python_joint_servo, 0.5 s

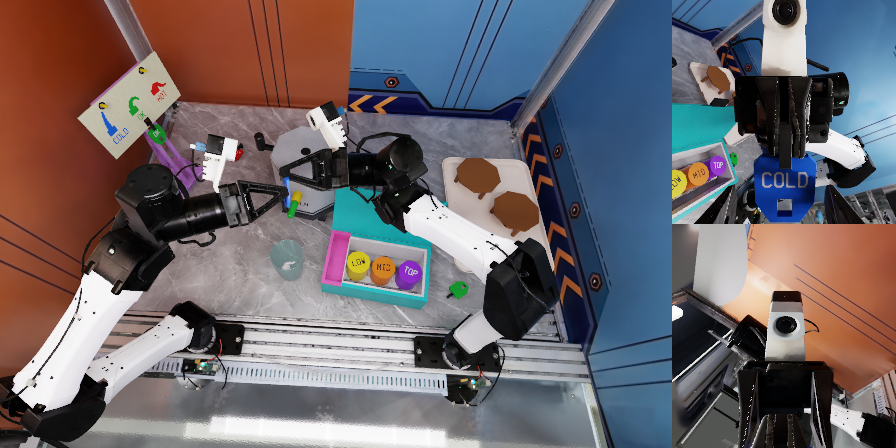R joints 41 92 69 48 -61 83, 211 82 417, -26 94 22, 44 32 -84, 7. L joints -28 44 61 -25 37 -54, 175 98 401, 43 -90 -11, -43 -31 85, 56. Camera -141 -9 913, 46 1 -89, 6 -100 2
right.servo_j([0.723, 1.602, 1.207, 0.845, -1.057, 1.450])
right.gripper.move(0.007)
left.servo_j([-0.493, 0.762, 1.058, -0.442, 0.637, -0.942])
left.gripper.move(0.056)

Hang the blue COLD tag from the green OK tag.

right.gripper.move(0.001)
left.servo_j([-0.506, 0.780, 1.060, -0.407, 0.620, -0.961])
left.gripper.move(0.058)
